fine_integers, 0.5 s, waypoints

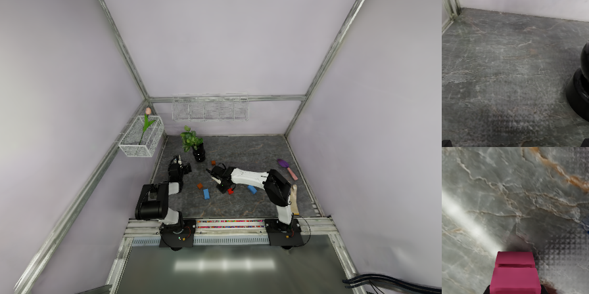R 221 39 44, 11 11 -99, 74 -68 0, 30. L 383 338 93, 89 13 -44, 16 -99 3, 94. Camera -117 55 900, 63 0 -78, -1 -100 0
22112,3850,4399,-28125,-12357,-2253,3044,38270,33777,9251,-26119,-2315,-16289,9380

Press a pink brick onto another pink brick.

21608,3125,2792,-28382,-12483,-1693,1684,38274,33779,9258,-26116,-2314,-16291,9380
